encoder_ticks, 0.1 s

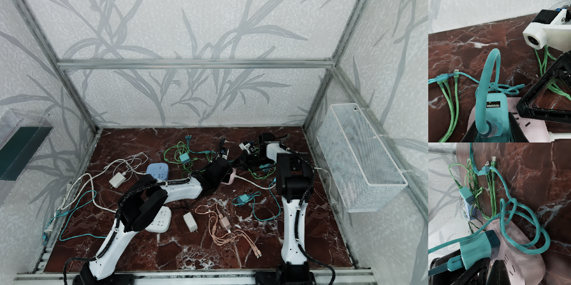R joints 1 135 96 -40 -60 11, 463 -155 49, 7 87 -49, -4 -49 -87, 0. L joints -49 136 93 8 -26 -16, 457 -112 59, 81 -27 -52, -33 -94 -1, 25. Camera -113 -64 902, 64 -1 -77, -1 -100 0
2062,3589,3139,1591,1366,2175,0,1496,3597,3106,2140,1757,1865,25

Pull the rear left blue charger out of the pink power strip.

2070,3618,3123,1601,1396,2180,0,1494,3593,3109,2139,1756,1865,11
